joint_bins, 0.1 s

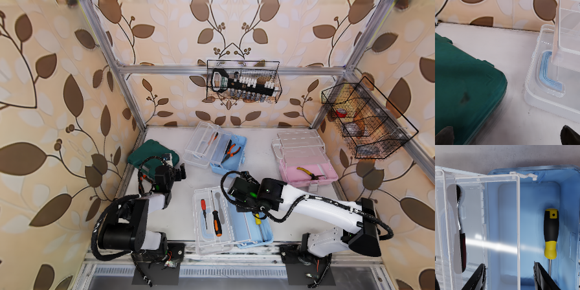R joints 67 84 73 -64 13 58, 154 -41 162, 31 15 -94, 14 -98 -11, 41. L joints -3 81 21 36 -2 -7, 374 292 95, 91 -1 -41, 3 -100 9, 93. Camera -130 60 882, 64 1 -77, 1 -100 0

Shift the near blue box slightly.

122 124 124 129 125 123 116 128 128 128 128 128 128 255
